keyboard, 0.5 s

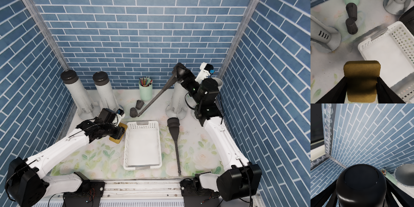R 136 425 550, -40 -13 91, 55 76 35, 86. L -201 730 403, 25 85 47, 88 0 -47, 59. Camera 881, 1 77 64, 100 -1 0

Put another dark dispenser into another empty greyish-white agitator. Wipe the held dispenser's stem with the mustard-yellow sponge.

R> d65 f29 w23 k4 e9 j15 x41 L> a42 f72 w26 k17 q8 j9 x40
